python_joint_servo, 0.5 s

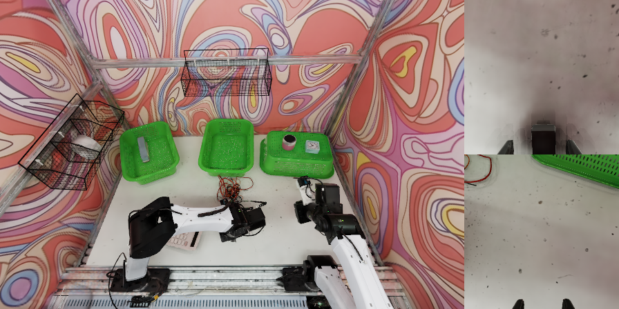R joints 0 41 35 -47 -8 -12, 220 -281 148, 62 15 -77, 25 -97 1, 27. L joints -70 116 79 -54 -17 -88, 171 -17 27, 27 14 -95, 33 -94 -4, 36. Camera -122 -52 853, 65 3 -76, 0 -100 -3
right.servo_j([0.007, 0.711, 0.617, -0.812, -0.140, -0.207])
right.gripper.move(0.027)
left.servo_j([-1.221, 2.033, 1.376, -0.945, -0.302, -1.539])
left.gripper.move(0.036)

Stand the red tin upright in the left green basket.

right.gripper.move(0.026)
left.servo_j([-1.017, 1.523, 1.130, -0.993, -0.342, -1.116])
left.gripper.move(0.037)
